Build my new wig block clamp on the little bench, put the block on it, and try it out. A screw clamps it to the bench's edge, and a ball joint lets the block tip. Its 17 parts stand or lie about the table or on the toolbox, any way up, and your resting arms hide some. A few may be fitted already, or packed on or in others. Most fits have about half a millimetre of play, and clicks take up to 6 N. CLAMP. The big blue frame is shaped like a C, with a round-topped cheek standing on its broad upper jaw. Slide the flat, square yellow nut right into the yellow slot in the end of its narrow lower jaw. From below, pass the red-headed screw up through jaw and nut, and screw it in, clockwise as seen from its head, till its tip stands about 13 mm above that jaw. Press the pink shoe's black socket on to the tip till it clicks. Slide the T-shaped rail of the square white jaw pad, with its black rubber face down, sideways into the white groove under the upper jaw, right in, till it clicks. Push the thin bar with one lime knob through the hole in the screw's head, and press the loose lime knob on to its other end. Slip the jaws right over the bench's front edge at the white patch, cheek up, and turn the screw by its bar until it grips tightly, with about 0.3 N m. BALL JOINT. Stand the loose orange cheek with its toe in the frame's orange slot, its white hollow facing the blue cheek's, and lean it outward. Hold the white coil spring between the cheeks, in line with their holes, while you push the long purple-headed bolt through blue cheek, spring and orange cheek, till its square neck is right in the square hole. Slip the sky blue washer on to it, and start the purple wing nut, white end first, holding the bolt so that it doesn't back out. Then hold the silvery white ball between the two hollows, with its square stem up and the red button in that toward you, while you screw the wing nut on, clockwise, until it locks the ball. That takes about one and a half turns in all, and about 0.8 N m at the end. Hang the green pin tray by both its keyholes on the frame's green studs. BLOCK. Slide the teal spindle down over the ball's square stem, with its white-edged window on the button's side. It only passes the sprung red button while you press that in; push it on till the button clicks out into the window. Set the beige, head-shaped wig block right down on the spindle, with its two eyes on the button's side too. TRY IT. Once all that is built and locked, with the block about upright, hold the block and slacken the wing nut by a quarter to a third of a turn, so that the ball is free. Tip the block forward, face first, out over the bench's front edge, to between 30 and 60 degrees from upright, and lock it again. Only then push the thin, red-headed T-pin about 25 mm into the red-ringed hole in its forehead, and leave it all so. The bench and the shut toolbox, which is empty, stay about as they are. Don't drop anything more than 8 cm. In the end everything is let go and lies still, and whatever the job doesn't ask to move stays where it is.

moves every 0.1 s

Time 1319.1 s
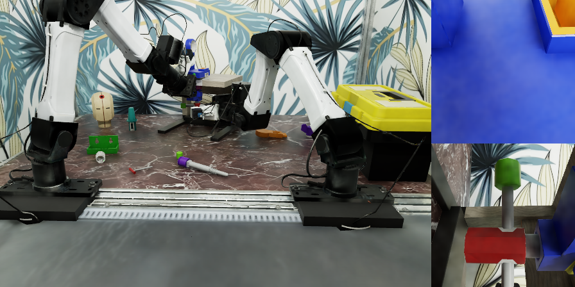C519 R490567543439502579501400503007 L481555534535548580591501459026

R501499502
R501499502
hold
hold
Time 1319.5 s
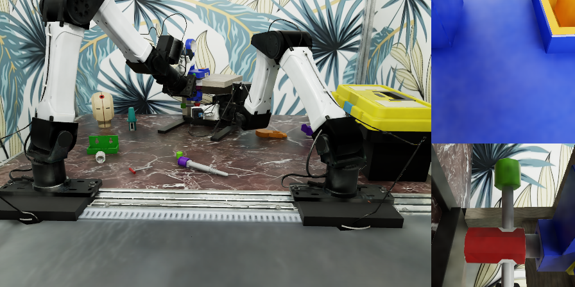C519 R490567543438502578500400503007 L481555534535548580591501459026

hold
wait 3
R499500500500496500500
R498501499500493500500
R498501499500491500500
